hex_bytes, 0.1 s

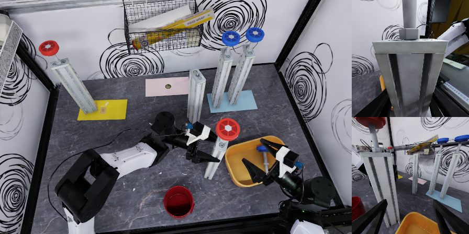R 236 642 242, -70 -3 72, 72 1 70, 89. L 122 634 244, 94 -2 -35, -35 0 -94, 61. Camera 865, -1 87 50, 100 1 0

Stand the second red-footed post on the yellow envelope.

80080080080080080006E8188057FF7FB7FE7FA95A
